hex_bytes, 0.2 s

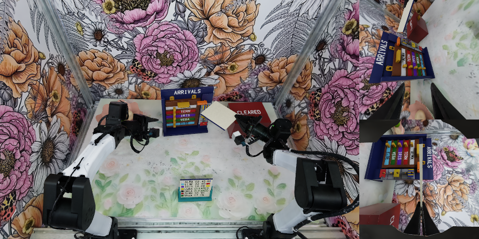R 267 649 571, -72 0 70, -1 -100 -1, 3. L -92 655 521, 73 48 48, -8 76 -64, 46. Camera 887, 1 76 65, 100 -2 0

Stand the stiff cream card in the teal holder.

8628138727E48F87FCFFF9737399599ABA4DA9480F
